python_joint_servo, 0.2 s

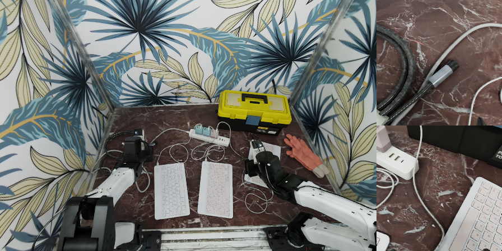R joints 33 61 24 -1 23 10, 291 -194 108, 81 7 -59, 15 -98 9, 64. L joints -2 74 33 2 -1 -4, 361 292 103, 76 -1 -65, 1 -100 2, 58. Camera -91 76 832, 63 1 -78, -2 -100 -3
right.servo_j([0.575, 1.069, 0.417, -0.015, 0.393, 0.182])
right.gripper.move(0.064)
left.servo_j([-0.036, 1.300, 0.579, 0.042, -0.019, -0.071])
left.gripper.move(0.058)

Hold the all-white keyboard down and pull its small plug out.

right.servo_j([0.741, 1.104, 0.508, -0.179, 0.481, 0.290])
right.gripper.move(0.060)
left.servo_j([-0.063, 1.288, 0.673, -0.164, -0.047, -0.105])
left.gripper.move(0.053)
